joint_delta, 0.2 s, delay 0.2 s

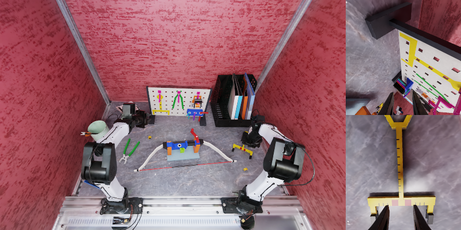R joints -18 101 68 -48 1 9, 327 -422 52, 13 -8 -99, -47 -88 1, 32. L joints -3 98 67 -10 28 -91, 460 199 162, 64 -50 -58, 66 -3 75, 27. Camera -111 64 879, 63 -2 -77, -1 -100 2

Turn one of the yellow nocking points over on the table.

R500500500500500500499 L493558591258446437505
